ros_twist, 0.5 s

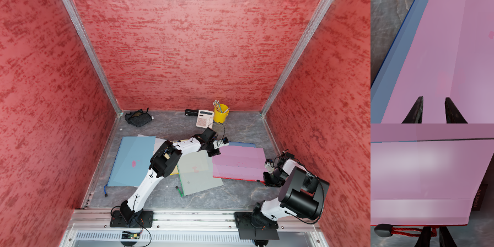R 173 -421 20, -2 1 -100, -11 -99 -1, 8. L 380 -169 22, 12 -68 -72, -99 -17 -1, 26. Camera -120 52 904, 64 0 -77, 1 -100 1

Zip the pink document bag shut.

right_twist: {linear: {x: -0.001, y: -0.034, z: 0.000}, angular: {x: 0.00, y: 0.00, z: 0.00}}
right_gripper: {position: 0.000}
left_twist: {linear: {x: 0.000, y: 0.000, z: -0.001}, angular: {x: 0.00, y: 0.01, z: 0.00}}
left_gripper: {position: 0.026}
